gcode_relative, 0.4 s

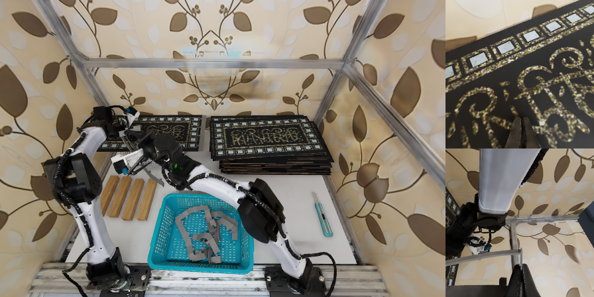R 361 254 368, 51 84 17, -10 -14 99, 1. L 578 358 155, 64 -37 -67, -49 -87 1, 0. Camera -56 -58 798, 64 1 -77, 1 -100 -1

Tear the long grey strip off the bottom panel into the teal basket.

T1 G91 G1 X-0.7 Y-19.2 Z57.3 A11.1 B-6.6 C-2.3 S0.0
T2 G91 G1 X0.0 Y0.0 Z-0.4
